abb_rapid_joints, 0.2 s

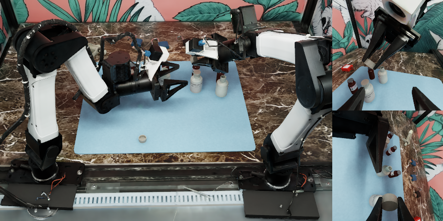R joints 18 76 48 -16 -37 -73, 302 -93 168, 35 75 -56, 83 3 55, 22. L joints -43 101 27 72 25 4, 251 -43 149, 35 -94 -4, -94 -35 -4, 69. Camera -576 -33 862, 69 2 -72, 3 -100 0
T_ROB_R: MoveAbsJ [18.2,76.1,48.3,-16.4,-36.6,-72.8], vmax, fine, tool0;
T_ROB_R: g_MoveTo 21.7;
T_ROB_L: MoveAbsJ [-43.3,101.4,27.1,72.3,24.5,4.0], vmax, fine, tool0;
T_ROB_L: g_MoveTo 68.8;

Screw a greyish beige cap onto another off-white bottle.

T_ROB_R: MoveAbsJ [18.2,88.4,67.9,-51.1,-16.0,-83.1], vmax, fine, tool0;
T_ROB_R: g_MoveTo 0.0;
T_ROB_L: MoveAbsJ [-45.1,104.1,26.8,75.9,17.3,12.2], vmax, fine, tool0;
T_ROB_L: g_MoveTo 69.6;
